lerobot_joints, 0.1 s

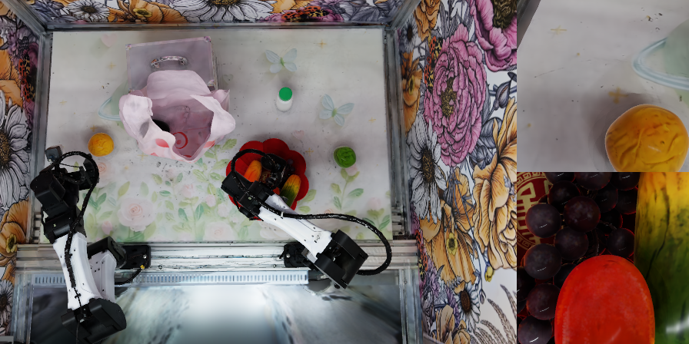R joints 51 82 58 -70 13 77, 162 -156 109, 14 -18 -97, -43 -90 10, 66. L joints 25 47 29 -19 11 9, 271 394 165, 80 15 -59, 18 -98 0, 94. Camera 36 -125 1410, 16 0 -99, -1 -100 0
{"right_j1.pos": 51.5, "right_j2.pos": 82.0, "right_j3.pos": 58.3, "right_j4.pos": -69.9, "right_j5.pos": 13.0, "right_j6.pos": 77.5, "right_grip.pos": 70, "left_j1.pos": 24.6, "left_j2.pos": 46.7, "left_j3.pos": 29.4, "left_j4.pos": -19.1, "left_j5.pos": 11.4, "left_j6.pos": 8.6, "left_grip.pos": 99}

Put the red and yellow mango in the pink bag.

{"right_j1.pos": 50.7, "right_j2.pos": 82.3, "right_j3.pos": 55.3, "right_j4.pos": -66.1, "right_j5.pos": 13.2, "right_j6.pos": 76.4, "right_grip.pos": 71, "left_j1.pos": 24.6, "left_j2.pos": 46.7, "left_j3.pos": 29.4, "left_j4.pos": -19.1, "left_j5.pos": 11.4, "left_j6.pos": 8.6, "left_grip.pos": 100}
